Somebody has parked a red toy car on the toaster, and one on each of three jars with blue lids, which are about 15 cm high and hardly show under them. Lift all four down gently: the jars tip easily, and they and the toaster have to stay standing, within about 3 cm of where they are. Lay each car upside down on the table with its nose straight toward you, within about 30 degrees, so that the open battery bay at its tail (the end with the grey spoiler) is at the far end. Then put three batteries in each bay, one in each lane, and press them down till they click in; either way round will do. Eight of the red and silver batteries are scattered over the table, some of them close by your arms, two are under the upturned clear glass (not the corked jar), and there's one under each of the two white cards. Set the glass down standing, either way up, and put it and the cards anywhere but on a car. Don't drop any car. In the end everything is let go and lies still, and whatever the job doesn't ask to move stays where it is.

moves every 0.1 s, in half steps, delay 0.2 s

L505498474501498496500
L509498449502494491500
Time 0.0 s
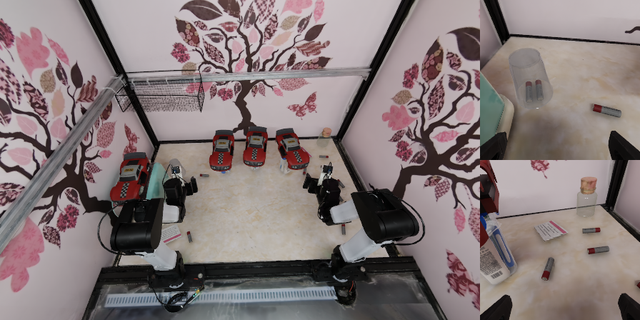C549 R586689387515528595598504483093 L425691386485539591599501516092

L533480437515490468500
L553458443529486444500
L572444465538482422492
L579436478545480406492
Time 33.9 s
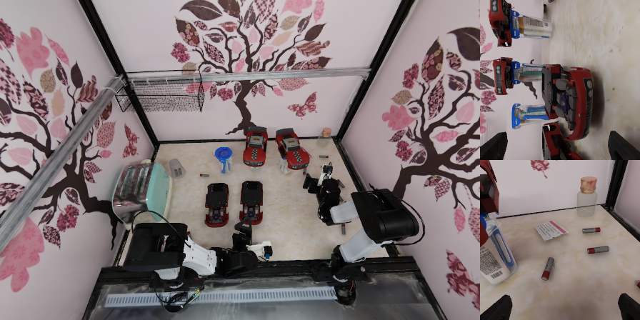C549 R586689387515528595598504483093 L503692328533529590502595468091

L406480556458472530481
L378504577442464534485
L365508582430460528480
L364506569425462521487
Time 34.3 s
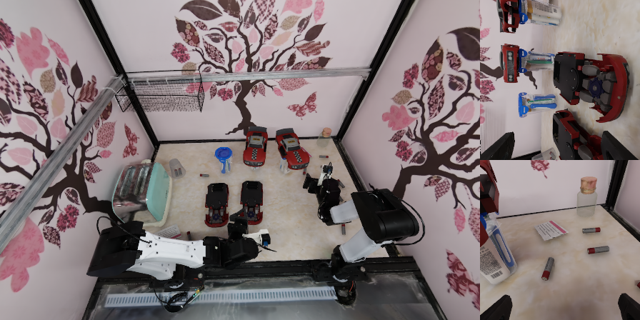C549 R586689387515528595598504483093 L496680334523540589505591458075

L364502553422462507484
L364500541421460495490
L363498527421460485489
L365500518419460477493
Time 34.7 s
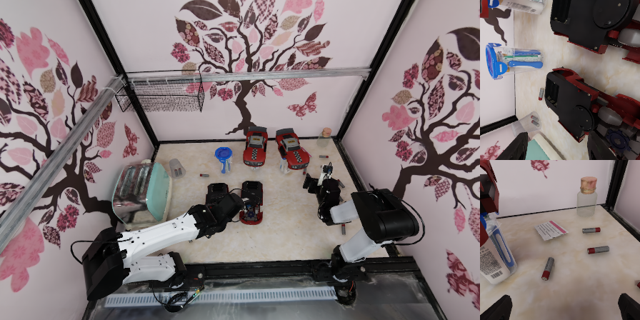C549 R586689387515528595598504483093 L475677351497567574519573434052

L369500509422460470492
L375496501426460463500
L392492495437464465500
L408490492445468465500
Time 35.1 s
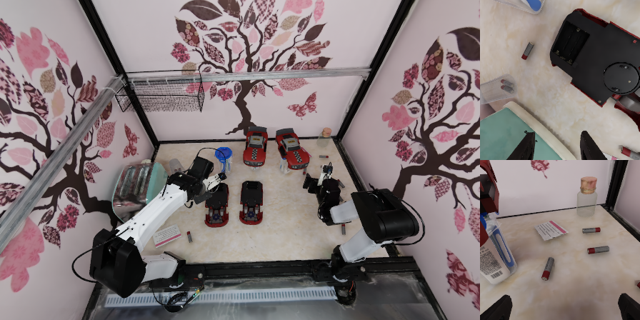C549 R586689387515528595598504483093 L450674361489588546551544427041

L438492489461480474500
L458492487471486480500
L483494479481496488500
L498494480486502491500
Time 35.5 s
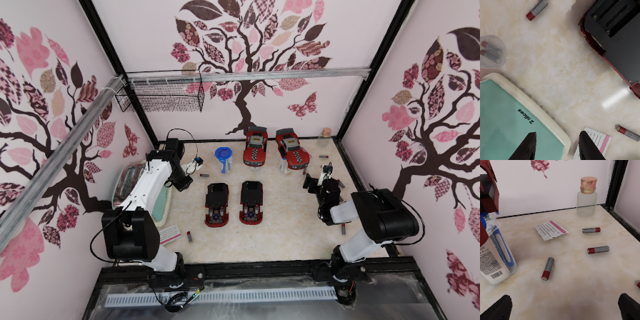C549 R586689387515528595598504483093 L433673366494597525573521435040

L501496479488506494500
L500496482491504496500
L499494486491504498500
L497494486493504497500
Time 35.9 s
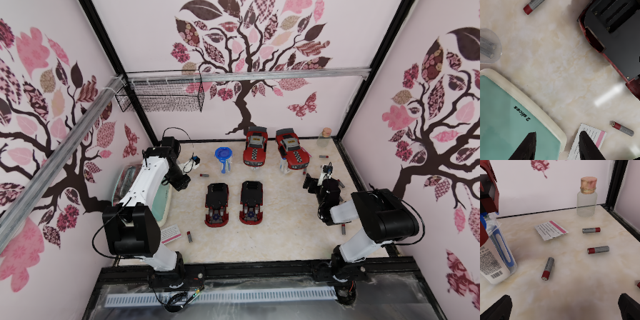C549 R586689387515528595598504483093 L432673365497598521574516435040

L497496488493504497500
L498500490
L501500494
hold
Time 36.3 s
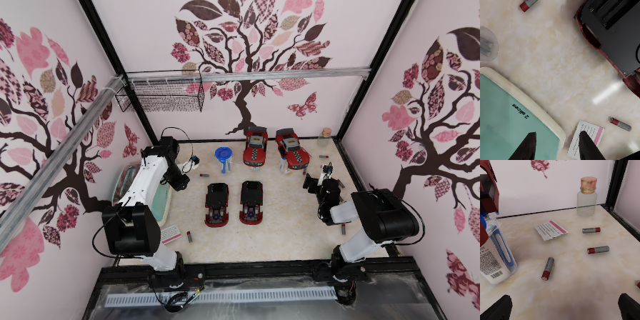C549 R586689387515528595598504483093 L432672364498598519574514434040

hold
hold
hold
R500500473500504502500
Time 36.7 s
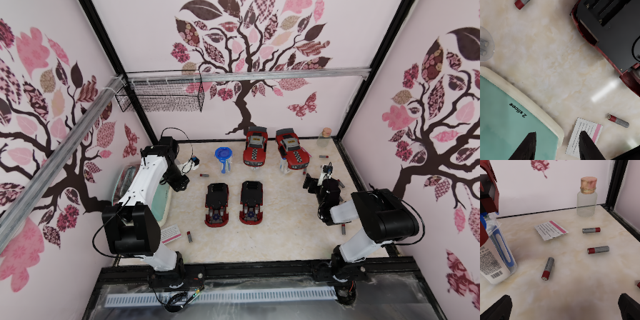C549 R586689387515528595598504483093 L432672363499599517573512433040

R501500449501508506500
R478490429511516522500
R455476428521522538500
R419466440530524559493
R405458450537530574493
